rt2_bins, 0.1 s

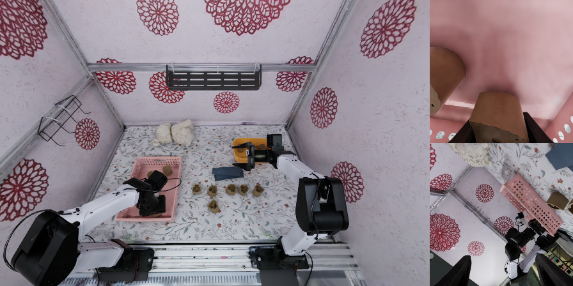R 375 -139 193, 19 95 -25, -71 -4 -70, 72. L 184 219 32, 1 0 -100, 20 -98 0, 44. Camera -52 -41 799, 64 -1 -77, -1 -100 0

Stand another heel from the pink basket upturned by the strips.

0 128 128 128 128 128 128 44 129 126 139 122 121 128 169
